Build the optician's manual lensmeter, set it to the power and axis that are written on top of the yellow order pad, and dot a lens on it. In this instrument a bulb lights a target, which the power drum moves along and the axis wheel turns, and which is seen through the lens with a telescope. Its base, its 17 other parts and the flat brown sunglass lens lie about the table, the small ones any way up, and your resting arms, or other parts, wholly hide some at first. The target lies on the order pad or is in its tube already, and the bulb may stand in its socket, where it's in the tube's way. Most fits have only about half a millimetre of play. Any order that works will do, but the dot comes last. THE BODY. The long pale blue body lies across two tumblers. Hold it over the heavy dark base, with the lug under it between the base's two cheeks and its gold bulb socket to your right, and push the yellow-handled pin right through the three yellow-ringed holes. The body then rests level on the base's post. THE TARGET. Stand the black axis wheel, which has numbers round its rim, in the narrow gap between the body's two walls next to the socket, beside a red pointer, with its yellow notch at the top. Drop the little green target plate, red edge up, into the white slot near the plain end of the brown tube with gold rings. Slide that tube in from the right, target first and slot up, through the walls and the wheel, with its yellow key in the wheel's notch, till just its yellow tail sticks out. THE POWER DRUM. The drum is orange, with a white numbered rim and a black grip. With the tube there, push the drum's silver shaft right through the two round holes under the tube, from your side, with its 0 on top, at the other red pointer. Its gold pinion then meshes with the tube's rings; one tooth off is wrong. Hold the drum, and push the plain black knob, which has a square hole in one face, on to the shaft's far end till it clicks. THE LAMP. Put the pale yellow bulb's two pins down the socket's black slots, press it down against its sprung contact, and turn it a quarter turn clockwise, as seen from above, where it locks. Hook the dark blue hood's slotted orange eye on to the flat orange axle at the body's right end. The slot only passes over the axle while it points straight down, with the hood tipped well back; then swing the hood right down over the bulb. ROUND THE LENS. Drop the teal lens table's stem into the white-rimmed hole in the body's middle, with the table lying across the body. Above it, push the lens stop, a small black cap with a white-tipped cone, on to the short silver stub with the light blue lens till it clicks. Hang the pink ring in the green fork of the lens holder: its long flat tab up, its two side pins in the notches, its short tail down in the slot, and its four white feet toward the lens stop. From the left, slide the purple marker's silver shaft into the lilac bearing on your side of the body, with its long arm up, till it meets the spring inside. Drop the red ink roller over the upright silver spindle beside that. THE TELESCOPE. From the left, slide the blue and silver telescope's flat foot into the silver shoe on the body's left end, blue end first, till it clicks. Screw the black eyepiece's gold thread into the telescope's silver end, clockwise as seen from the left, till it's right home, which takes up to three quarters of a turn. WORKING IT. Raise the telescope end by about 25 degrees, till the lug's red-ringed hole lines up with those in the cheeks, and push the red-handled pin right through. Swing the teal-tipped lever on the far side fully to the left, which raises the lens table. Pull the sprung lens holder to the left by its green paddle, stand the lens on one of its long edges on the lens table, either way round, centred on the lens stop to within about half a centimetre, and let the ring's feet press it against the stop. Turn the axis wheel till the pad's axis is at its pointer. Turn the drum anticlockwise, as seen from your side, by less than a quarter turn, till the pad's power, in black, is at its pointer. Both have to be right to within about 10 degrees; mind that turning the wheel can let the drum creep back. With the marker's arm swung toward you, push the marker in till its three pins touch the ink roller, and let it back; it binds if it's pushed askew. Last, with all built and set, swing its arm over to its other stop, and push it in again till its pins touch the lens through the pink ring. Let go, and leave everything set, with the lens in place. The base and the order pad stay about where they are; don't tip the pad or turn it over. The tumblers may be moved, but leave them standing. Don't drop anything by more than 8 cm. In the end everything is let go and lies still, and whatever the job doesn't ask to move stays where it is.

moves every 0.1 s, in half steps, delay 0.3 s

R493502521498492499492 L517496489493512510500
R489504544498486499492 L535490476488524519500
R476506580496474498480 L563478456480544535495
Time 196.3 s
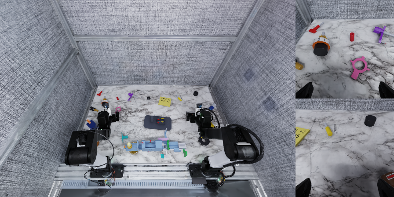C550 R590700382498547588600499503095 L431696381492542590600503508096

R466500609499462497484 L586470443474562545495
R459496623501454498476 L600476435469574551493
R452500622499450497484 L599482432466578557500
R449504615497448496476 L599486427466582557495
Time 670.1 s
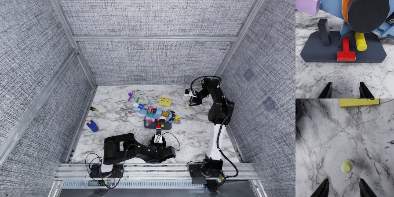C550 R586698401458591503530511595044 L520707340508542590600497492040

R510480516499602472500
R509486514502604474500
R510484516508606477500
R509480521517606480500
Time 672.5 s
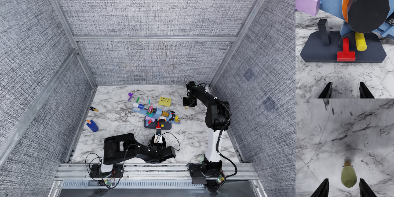C550 R582706401504598521599499487044 L520707340508542590600497492040

R507496513506502497500
R507498508
R504498505
hold
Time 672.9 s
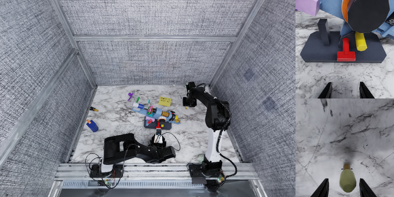C550 R583707402505597523599498486044 L520707340508542590600497492040

hold
hold
hold
hold
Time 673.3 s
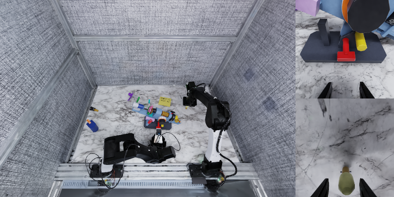C550 R583707403506597525599498486044 L520707340508542590600497492040

hold
R499500497499500502466
R499500497499500502466
R499500497499500502482
R499500497499500502489
R499500497499500502489
R499500497499500502489
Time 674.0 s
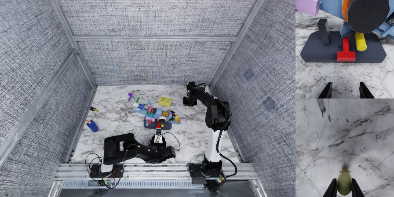C550 R584707403506597525599498485021 L520707340508542590600497492040

R497486496
R497470496
R497446496
R496422498
R497426505
R496446503
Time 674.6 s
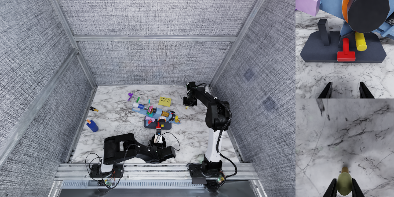C550 R584706403506597524599497485021 L520707340508542590600497492040

R497466496
R496470498
R496470503
R497468505506500501490
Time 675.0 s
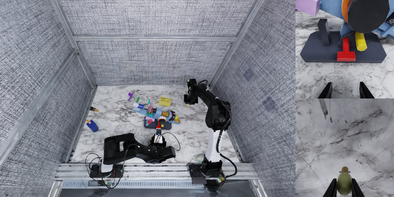C550 R584701403506597523599497485021 L520707340508542590600497492040

R496468507508500502490
R496470507508500502490
R497476505506500501490
R498488504
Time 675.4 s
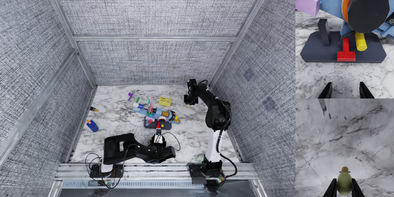C550 R584700402506597521599497485021 L520707340508542590600497492040

hold
R500506500
R498506499
R498506499
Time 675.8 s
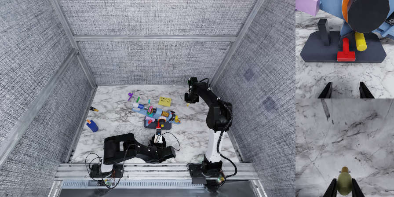C550 R584696403506597525599498485021 L520707340508542590600497492040

R498506499
R500506500
R500506500
R500506500
R498506499
R500506500
R493502487496484503490
R488498476494468503490
R477490454491442509490
R469482434489422512490
R466470423493408517490
R462466422499402520490
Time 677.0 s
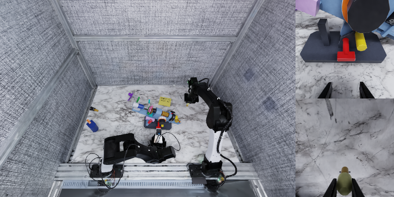C550 R583697402503597524600499492021 L520707340508542590600497492040

R457470419502398522490
R453476417506396523490
R451478416511396526490
R452476414516396529490
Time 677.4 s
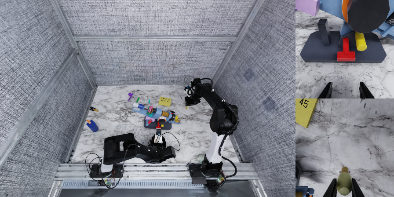C550 R579692393487597519595507531021 L520707340508542590600497492040

R452472414522398532490
R451470416527400534490
R450472415531404536490
R449474417534408538490
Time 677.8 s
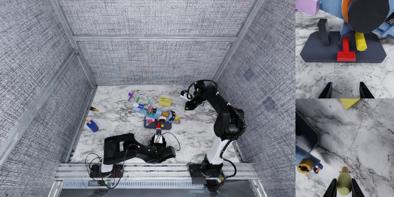C550 R573689382469594513570513571021 L520707340508542590600497492040

R449486428530424534490
R450498440527436530490
R459512458517456523490
R464520474511472517490
